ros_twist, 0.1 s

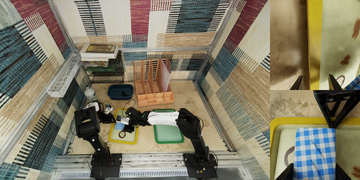R 206 198 64, 8 65 -75, 99 -11 0, 59. L 255 298 33, 2 -50 -86, -10 -86 50, 38. Camera -160 91 882, 66 3 -75, 1 -100 -3

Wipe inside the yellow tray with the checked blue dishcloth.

right_twist: {linear: {x: 0.005, y: 0.000, z: -0.023}, angular: {x: -0.05, y: 0.00, z: -0.03}}
right_gripper: {position: 0.019}
left_twist: {linear: {x: -0.005, y: -0.017, z: -0.026}, angular: {x: -0.04, y: 0.00, z: 0.01}}
left_gripper: {position: 0.038}
